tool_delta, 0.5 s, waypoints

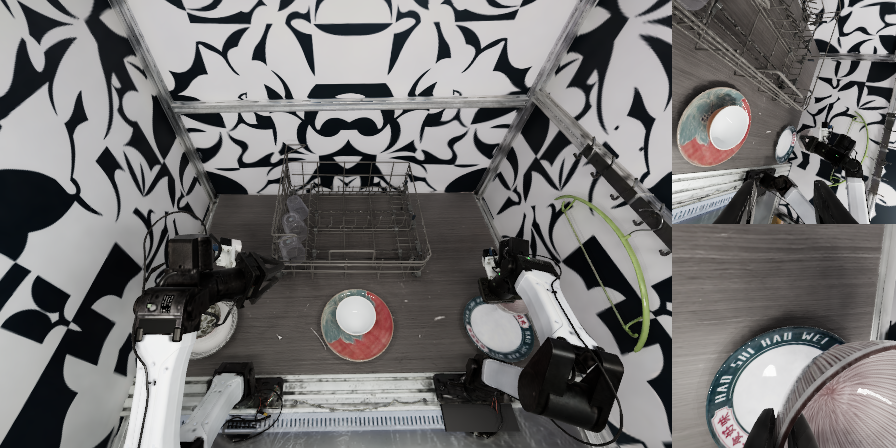R 456 776 355, 21 96 18, 98 -21 -1, 7. L -135 553 308, 66 55 52, 44 -83 33, 36. Camera 888, 0 78 63, 100 0 0

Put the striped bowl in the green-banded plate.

R447482518500496504493 L499500500500500499500
